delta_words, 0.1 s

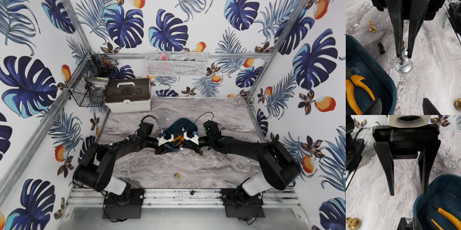R 55 735 377, -91 41 3, 3 1 100, 9. L -12 755 378, 88 47 2, 3 -1 -100, 48. Camera 875, 0 78 63, 100 1 0

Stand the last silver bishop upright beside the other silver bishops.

R left 3 up 3 near 3 tipaway 1 ccw 2 tipleft 2 close 9 L right 3 up 5 near 5 cw 2 tipright 2
